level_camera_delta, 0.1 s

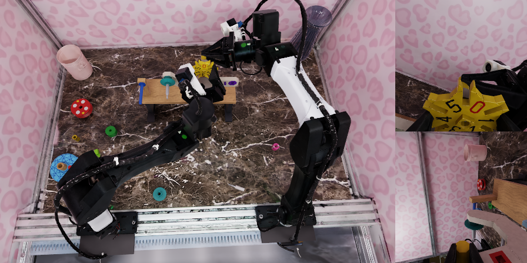R 26 588 463, -96 25 9, 25 97 -1, 14. L 18 589 401, 5 3 100, 87 -49 -3, 65. Camera 879, 0 94 34, 100 0 0

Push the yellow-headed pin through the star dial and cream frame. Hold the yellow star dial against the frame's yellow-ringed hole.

R496498491498496501486 L499502508501497498487
